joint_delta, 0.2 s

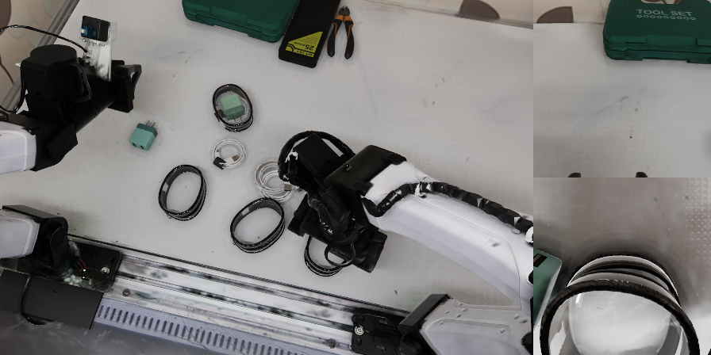R joints 51 80 43 -55 -1 68, 122 -143 39, -1 0 -100, -29 -96 0, 93. L joints -5 66 19 22 0 0, 339 274 120, 90 -8 -42, -8 -100 1, 27. Camera -85 -81 698, 42 10 -90, 22 -98 0

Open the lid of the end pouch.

R500500500500500501472 L500500500500500500501
